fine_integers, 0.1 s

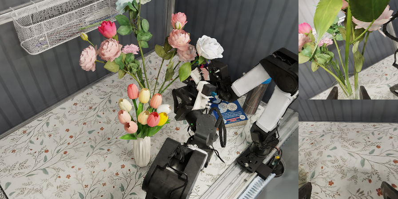R 387 -280 109, 88 30 -37, 27 -95 -14, 93. L 269 -121 268, 94 -29 20, -18 -89 -42, 28. Camera -115 385 891, 50 -48 -72, -69 -72 0
38746,-27990,10926,-23919,-2134,-15808,9260,26870,-12128,26808,-17910,6968,-23413,2805

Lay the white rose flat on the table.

38748,-27989,10929,-23918,-2135,-15809,9260,29914,-12955,26909,-17992,7142,-23416,2819
